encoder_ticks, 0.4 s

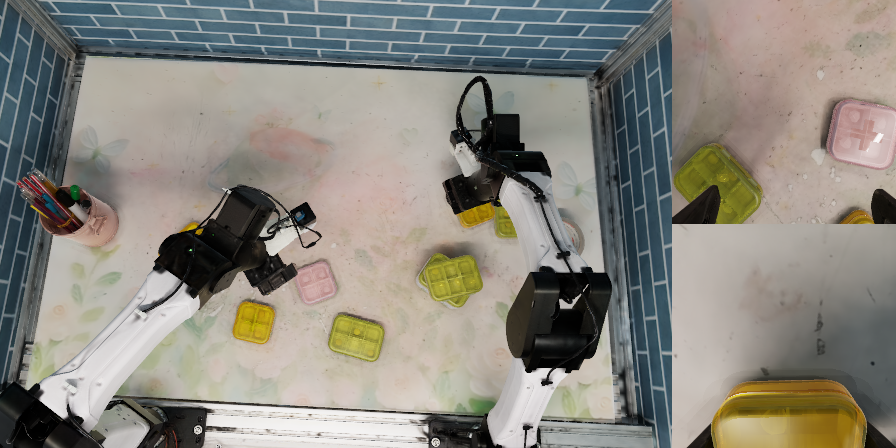R joints 2 131 103 -54 -3 -22, 472 -278 15, 14 7 -99, 40 -92 0, 70. L joints -31 96 74 -45 9 24, 323 82 124, 26 -32 -91, -83 -56 -4, 88. Camera 174 -27 948, 23 1 -97, 5 -100 0
2074,3534,3214,1439,2013,1802,70,1699,3138,2891,1537,2148,2316,88

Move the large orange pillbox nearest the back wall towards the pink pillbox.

2074,3521,3245,1370,2014,1801,67,1803,3072,2853,1473,2187,2412,89
